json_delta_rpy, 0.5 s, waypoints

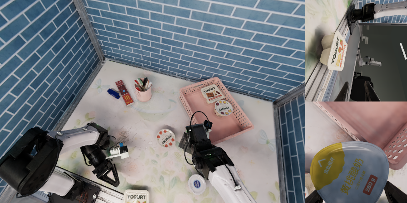R 341 -145 95, 42 -6 -91, -11 -99 2, 92. L 90 127 119, -47 -86 -18, -9 -16 98, 26. Camera 153 -2 752, 45 15 -88, 32 -95 0

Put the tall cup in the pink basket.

{"right": {"position": {"x": 15.3, "y": 2.4, "z": -6.3}, "rotation": {"roll": 0.9, "pitch": -0.3, "yaw": 1.1}}, "left": {"position": {"x": 0.1, "y": -0.1, "z": 0.0}, "grip": 0.29}}
